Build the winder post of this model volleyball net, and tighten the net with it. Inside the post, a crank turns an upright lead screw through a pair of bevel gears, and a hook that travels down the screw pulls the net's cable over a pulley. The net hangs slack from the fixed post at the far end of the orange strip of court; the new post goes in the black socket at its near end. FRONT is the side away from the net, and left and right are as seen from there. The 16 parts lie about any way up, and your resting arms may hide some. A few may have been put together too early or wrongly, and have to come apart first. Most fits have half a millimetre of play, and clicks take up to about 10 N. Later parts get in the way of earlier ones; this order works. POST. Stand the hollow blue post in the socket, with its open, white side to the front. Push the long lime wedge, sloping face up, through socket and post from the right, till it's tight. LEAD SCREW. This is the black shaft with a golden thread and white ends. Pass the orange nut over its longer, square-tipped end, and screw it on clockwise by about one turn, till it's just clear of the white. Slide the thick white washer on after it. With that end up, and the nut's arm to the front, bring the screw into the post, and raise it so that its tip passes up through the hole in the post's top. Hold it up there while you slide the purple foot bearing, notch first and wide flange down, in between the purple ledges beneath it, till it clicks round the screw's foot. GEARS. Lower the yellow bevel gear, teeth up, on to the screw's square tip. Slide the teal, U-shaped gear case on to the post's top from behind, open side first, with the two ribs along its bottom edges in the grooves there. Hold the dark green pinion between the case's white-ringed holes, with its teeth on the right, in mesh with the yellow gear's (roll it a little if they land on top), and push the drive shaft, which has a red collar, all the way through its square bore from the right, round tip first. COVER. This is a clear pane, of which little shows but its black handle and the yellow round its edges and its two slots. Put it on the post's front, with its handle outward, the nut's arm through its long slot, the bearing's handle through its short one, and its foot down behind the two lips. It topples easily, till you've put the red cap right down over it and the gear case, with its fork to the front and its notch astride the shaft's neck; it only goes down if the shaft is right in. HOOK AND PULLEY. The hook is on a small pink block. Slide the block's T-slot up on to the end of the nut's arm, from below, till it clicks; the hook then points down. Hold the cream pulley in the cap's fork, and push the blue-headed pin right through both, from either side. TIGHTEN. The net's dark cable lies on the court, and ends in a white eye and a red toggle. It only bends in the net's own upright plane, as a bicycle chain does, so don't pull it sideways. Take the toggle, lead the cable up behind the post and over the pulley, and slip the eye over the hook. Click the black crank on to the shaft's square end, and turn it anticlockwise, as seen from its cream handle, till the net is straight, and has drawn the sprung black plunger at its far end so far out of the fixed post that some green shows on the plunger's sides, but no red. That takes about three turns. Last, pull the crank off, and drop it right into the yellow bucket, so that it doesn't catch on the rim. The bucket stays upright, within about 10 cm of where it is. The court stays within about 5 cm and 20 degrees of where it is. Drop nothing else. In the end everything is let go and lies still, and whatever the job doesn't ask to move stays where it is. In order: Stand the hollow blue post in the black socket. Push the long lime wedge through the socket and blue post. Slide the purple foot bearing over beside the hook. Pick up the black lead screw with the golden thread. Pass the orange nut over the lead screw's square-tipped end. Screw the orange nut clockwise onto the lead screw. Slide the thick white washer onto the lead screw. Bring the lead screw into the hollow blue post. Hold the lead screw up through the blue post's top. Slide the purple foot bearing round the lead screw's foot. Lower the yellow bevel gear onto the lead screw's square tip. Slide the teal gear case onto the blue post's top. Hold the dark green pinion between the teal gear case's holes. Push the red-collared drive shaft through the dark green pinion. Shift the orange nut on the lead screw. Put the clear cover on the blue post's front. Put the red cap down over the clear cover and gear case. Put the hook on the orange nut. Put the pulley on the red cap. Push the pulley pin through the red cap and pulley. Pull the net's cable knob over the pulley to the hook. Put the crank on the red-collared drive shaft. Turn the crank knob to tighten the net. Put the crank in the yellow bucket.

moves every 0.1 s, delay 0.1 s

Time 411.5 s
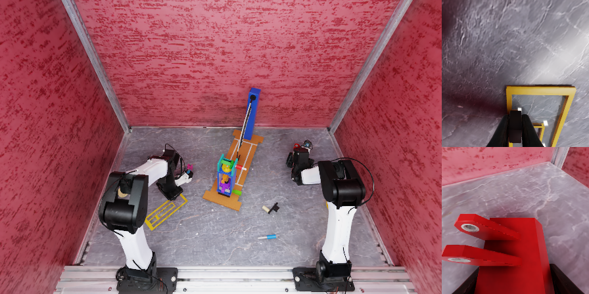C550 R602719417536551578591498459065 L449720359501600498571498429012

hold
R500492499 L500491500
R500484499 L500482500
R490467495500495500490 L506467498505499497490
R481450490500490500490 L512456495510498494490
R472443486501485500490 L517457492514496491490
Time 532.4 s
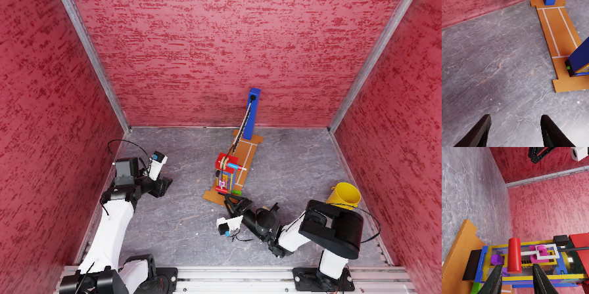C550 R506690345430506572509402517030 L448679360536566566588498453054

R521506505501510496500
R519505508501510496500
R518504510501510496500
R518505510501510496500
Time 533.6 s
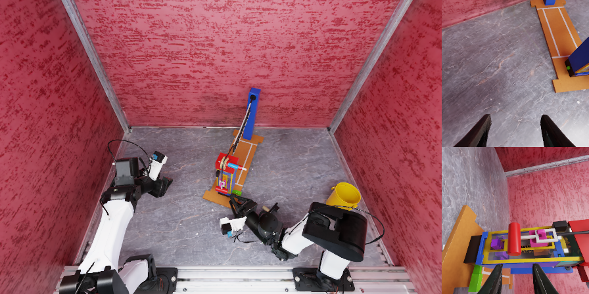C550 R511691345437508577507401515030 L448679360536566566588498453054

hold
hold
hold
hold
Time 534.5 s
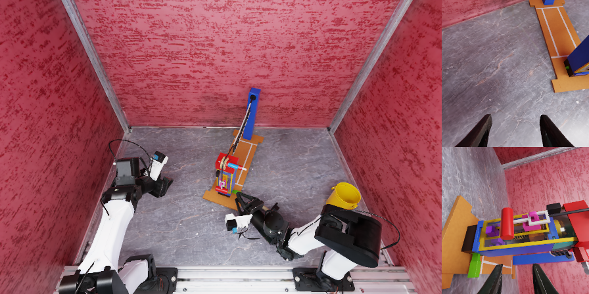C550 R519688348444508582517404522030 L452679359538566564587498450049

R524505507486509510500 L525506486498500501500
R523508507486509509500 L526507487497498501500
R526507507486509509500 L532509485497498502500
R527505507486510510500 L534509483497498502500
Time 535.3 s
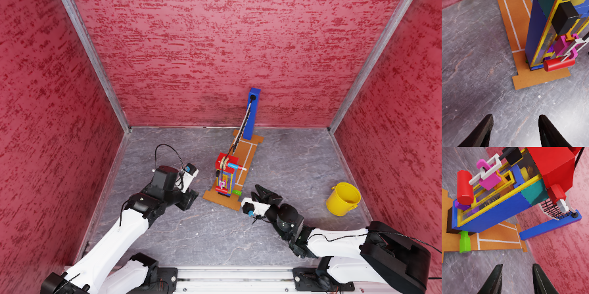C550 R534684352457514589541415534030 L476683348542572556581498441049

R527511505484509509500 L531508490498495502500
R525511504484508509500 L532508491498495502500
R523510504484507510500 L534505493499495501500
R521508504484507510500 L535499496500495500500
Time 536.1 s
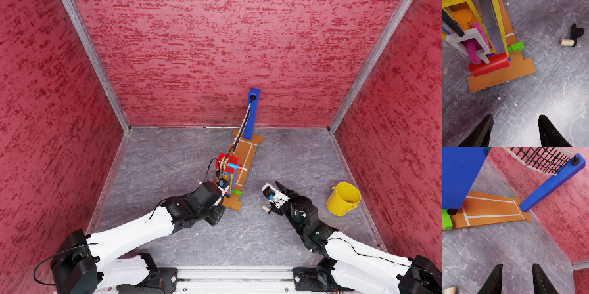C550 R553685356472529592564434540030 L500691336540579547577499437049

R518498505486507512500 L543499504501497498500
R518499505486506513500 L544499505501497498500
R518498505486506513500 L544502506501498498500
R518498504486506513500 L545503507501498499500
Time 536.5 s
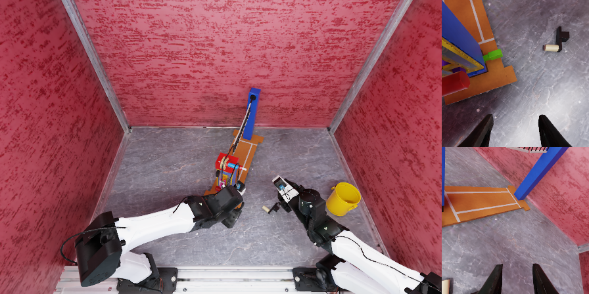C550 R562684358478537590574446540030 L514693335539581544576499435049

R516496504487506513500 L544504509501498499500
R516495504487506513500 L544504510501499499500
R517496504487506514500 L544505510501499499500
R517496504488506514500 L544506510500500499500
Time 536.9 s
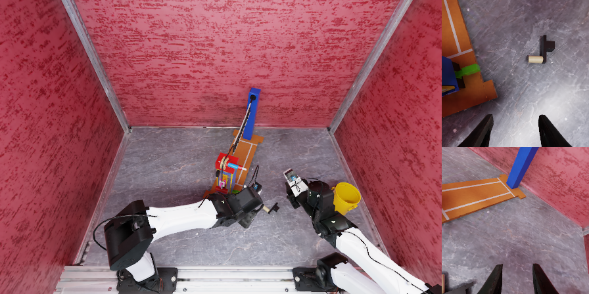C550 R570683360484545588583458537030 L528697336539582542575498434049

R517497504487506514500 L545508510500500500500
R516497504487506513500 L544509509500500500500
R516497505487506513500 L543511508499500501500
R515497504487505513500 L537515507
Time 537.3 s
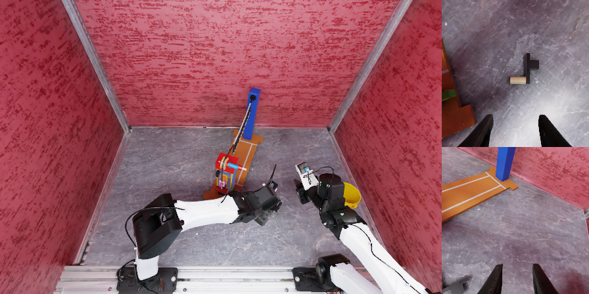C550 R579681362487552584590471531030 L543700339540582540574497432049

R513499504488505513500 L529517508499500502500
R510499503489504512500 L521519507499500503500
R506499502491503510500 L517517506499500503500
R504499502493502509500 L515513504
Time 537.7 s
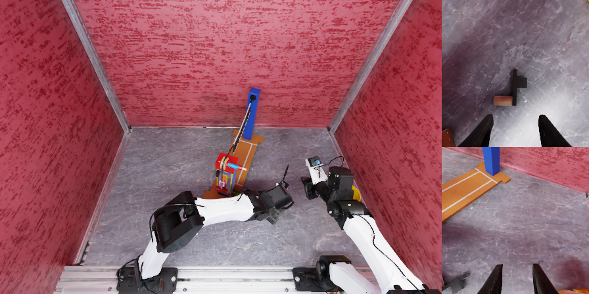C550 R585680363489559580595483526030 L553704342540583539573497432049

R504498503494502508500 L510511504
R504497504494502508500 L506511503
R504496505494502507500 L503511503
R504496504495502507500 L503511504
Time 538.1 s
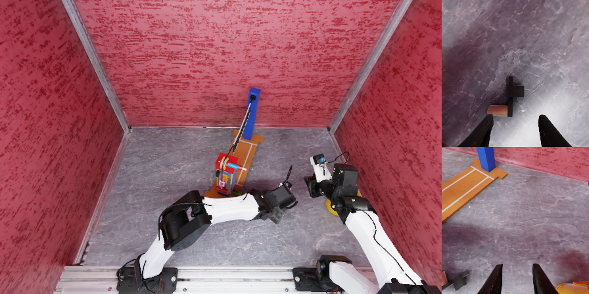C550 R588680364489563577597489523030 L556707343539583539573498432049

R504497504495502507500 L505510505
R505497504495502507500 L506509506
R502497504496501506500 L506507505
R499497503497500505500 L506505504
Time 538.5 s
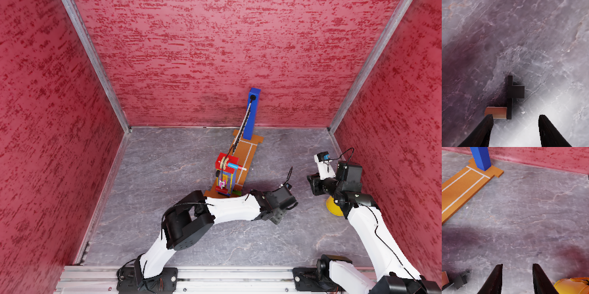C550 R592680364489566575598494520030 L557710343538584538573498432049

R497498502498499504500 L505502504
R497497503499499504500 L505502504
R497497504499499503500 L504502504
R497496504499499503500 L504502504
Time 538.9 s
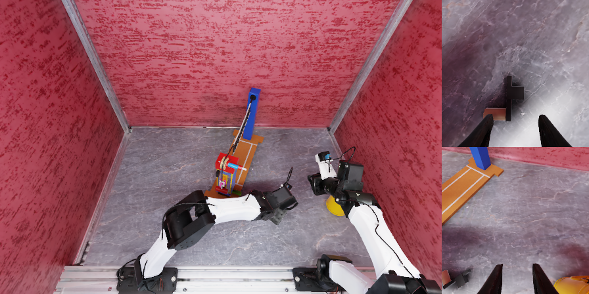C550 R591680364488566574598496520030 L557710343538584538573498432049

R497497503 L503502503
R498498502 L502501503
L500500502
hold
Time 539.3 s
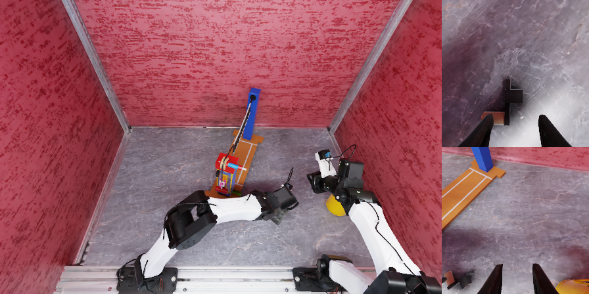C550 R591679365485567573598498521030 L558711343539584538573498431049

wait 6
L502507504499500501500
L504512507498500502500
L506515509498500502500
L504516506498500503500
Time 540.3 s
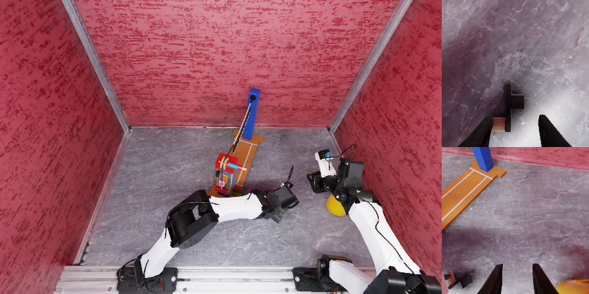C550 R590679365485567573598498521030 L559713346538584539573498432049

L502514502498501502500
L503511501
L503510501
L504509502
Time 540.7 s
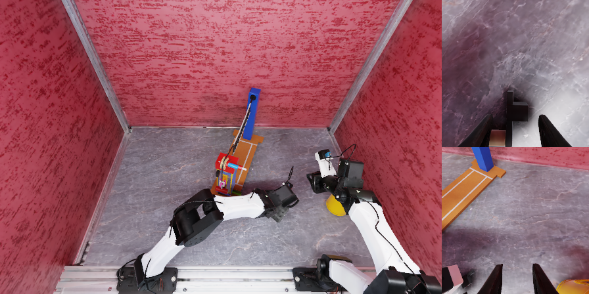C550 R590679365485567573598498521030 L560716347537585537573498432049

L504509502
L505508502
L504506502
L504504501
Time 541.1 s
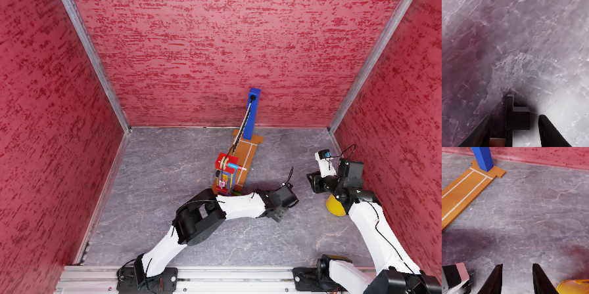C550 R590679365485567573598498521030 L560718348537585537573499432049

L503502500
L503501500
L502502500
L502502499
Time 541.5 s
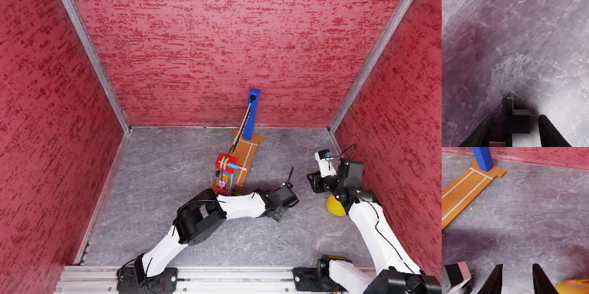C550 R590679365485567573598498521030 L561719348537585537573498432049

L501502499
hold
hold
L500500500500500500460
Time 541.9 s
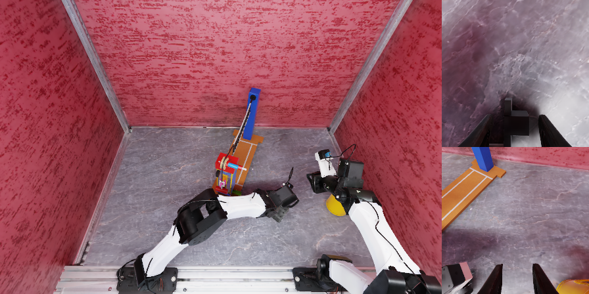C550 R590679365485567573598498521030 L561719348537585537573498431049

L500500500500499501460
L500500500500499501470
L498501500500499501476
L497502499499499501476
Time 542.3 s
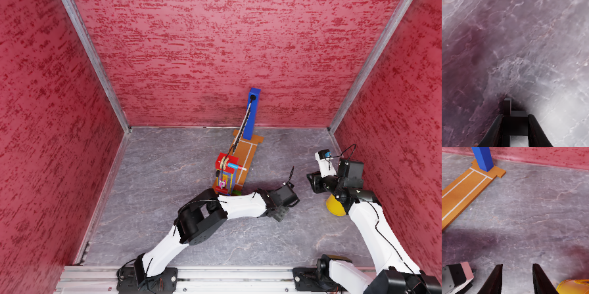C550 R590679365485567573598498521030 L562719349538585537573498431024

L496502499499499501476
L497501499
L497501499
L498501499
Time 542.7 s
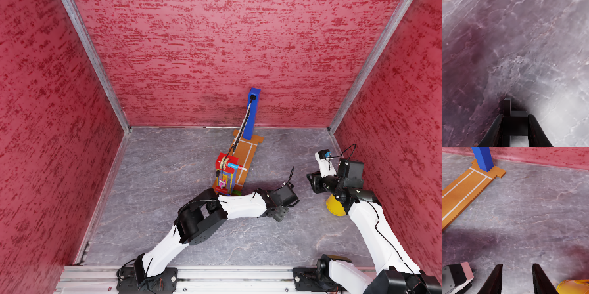C550 R590679365485567573598498521030 L562719348537585537573498431024

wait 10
L498491500
L498482499
L492470496503504505490
L486458492507507510490
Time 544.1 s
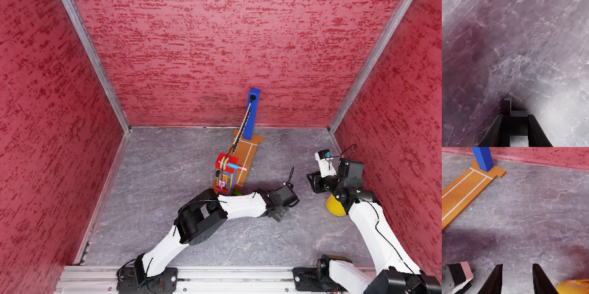C550 R590679365485567573598498521030 L561719348536586536573498432024

R492502497493503503500 L482455491511511513490
R484503494486506506500 L481454493515514514490
R479506490480510508500 L481458493517516515490
R476511485476511510500 L478467492517517517490
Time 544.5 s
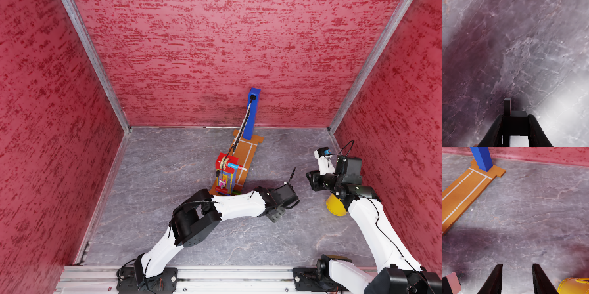C550 R588677366485570570598502519030 L554713346526588539567512427024

R479517481472514510500 L474475492517516519490
R481519479471515510500 L472478493517516520490
R481518477470515510500 L474475494517516520490
R481517476470515510500 L475472495517517519490
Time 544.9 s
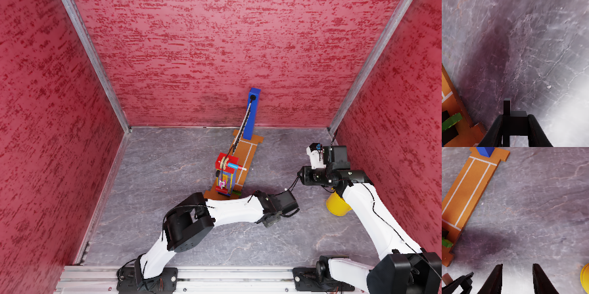C550 R580678365484582555599514508030 L545709342515587546551533420024

R480515475470515510500 L477470496518517518490
R479515474470514510500 L476471496518517518490
R478514473470514510500 L478472497518516519490
R477513473470514510500 L479472497518516519490
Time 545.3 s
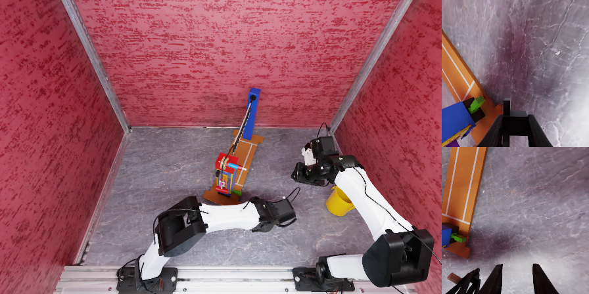C550 R574681362482592534597523489030 L536706339506582557526554420024

R475512472470513510500 L479472498517516519490
R474511472470513511500 L478472497517516519490
R474509472469513511500 L479471498517516519490
R475509471469513511500 L480471498518516519490
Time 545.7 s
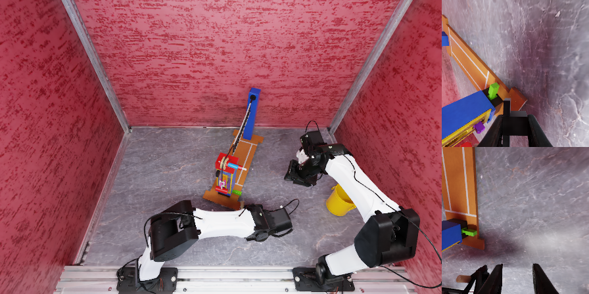C550 R567683360476595518592528474030 L529703337500576565505565424024

R474508471469512511500 L480472497518516519490
R474507469468512511500 L481472498518516518490
R473505470468512511500 L483471498518515517490
R473504470468512511500 L484470498518515517490
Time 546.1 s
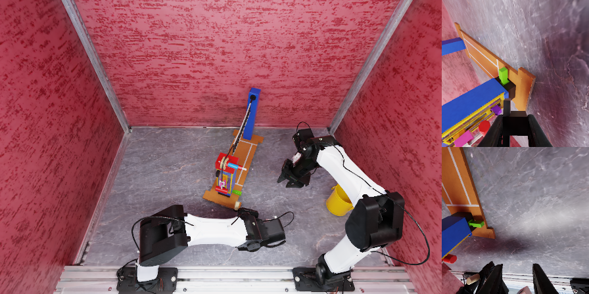C550 R559685357466594497584529454030 L520699334496565576475573436024

R473503470468512511500 L486470498517515516490
R472502469467512511500 L486471498517515516490
R472501470467512511500 L493475500513511511490
R472500471467511511500 L500479502510507505490
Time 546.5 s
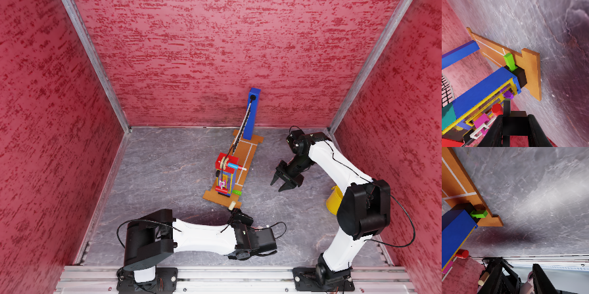C550 R553687354456588482577526441030 L514696333497556583455573448024

R472499471466511511500 L506482503507503501490
R472498472466512510500 L505485502505502499490
R472497472466512510500 L505486501504501498490
R472495472466512510500 L505486501504501498490
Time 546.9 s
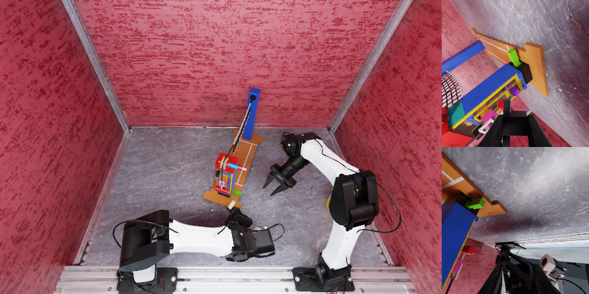C550 R546688351445577467568518428030 L514694333497553585450573453024

R472495473466512511500 L505487501503501497490
R473495473465512511500 L504489501503501497490
R473496473464513511500 L504492501502500497490
R474497473463513510500 L503496500
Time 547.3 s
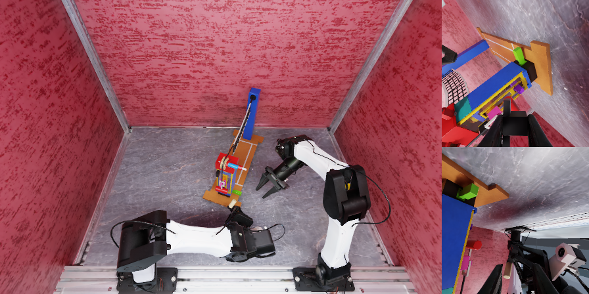C550 R538689349434562458558508419030 L514691333499550587451575456024

R474497473464512509500 L502499500
R475496476468510508500
R478496478472509507500
R483497482477507505500
